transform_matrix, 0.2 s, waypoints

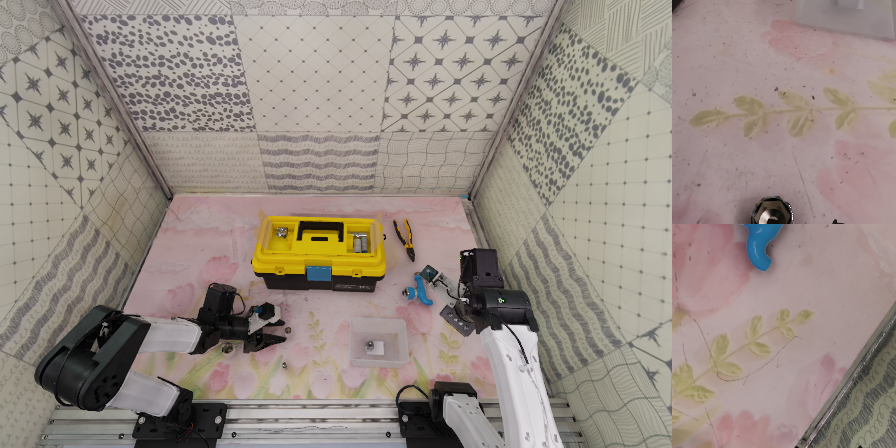R 186 -344 196, 42 -20 -89, 60 -68 44, 54. L 196 92 37, 12 -87 -49, -99 -15 2, 43. Camera -140 -52 873, 65 -1 -76, 0 -100 0
right matrix: 0.687 0.595 0.416 0.186 0.709 -0.675 -0.204 -0.344 0.160 0.435 -0.886 0.196; gripper: 0.054
left matrix: 0.092 -0.988 0.122 0.196 -0.477 -0.151 -0.866 0.092 0.874 0.021 -0.485 0.037; gripper: 0.043

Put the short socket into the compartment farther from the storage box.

right matrix: 0.687 0.595 0.417 0.187 0.708 -0.676 -0.204 -0.344 0.160 0.435 -0.886 0.196
left matrix: 0.089 -0.985 0.150 0.203 -0.493 -0.174 -0.852 0.085 0.866 0.002 -0.501 0.029; gripper: 0.044
